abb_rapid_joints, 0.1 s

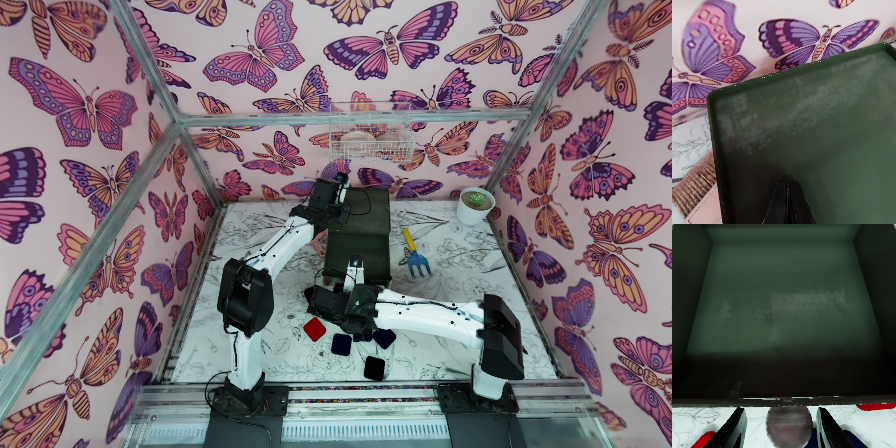R joints 71 105 88 -59 47 71, 244 18 180, 73 -9 -68, -12 -99 1, 48. L joints -27 115 102 -24 0 0, 515 45 222, 71 -35 -61, -45 -89 0, 0. Camera -105 61 898, 63 0 -78, -1 -100 -2
T_ROB_R: MoveAbsJ [70.7,105.2,87.7,-59.3,46.6,71.3], vmax, fine, tool0;
T_ROB_R: g_MoveTo 48.5;
T_ROB_L: MoveAbsJ [-26.6,115.0,101.7,-24.4,-0.4,0.3], vmax, fine, tool0;
T_ROB_L: g_MoveTo 0.0;

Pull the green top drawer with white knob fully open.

T_ROB_R: MoveAbsJ [71.1,104.7,87.5,-59.9,45.5,71.7], vmax, fine, tool0;
T_ROB_R: g_MoveTo 49.9;
T_ROB_L: MoveAbsJ [-26.6,116.1,102.0,-26.7,-0.1,0.1], vmax, fine, tool0;
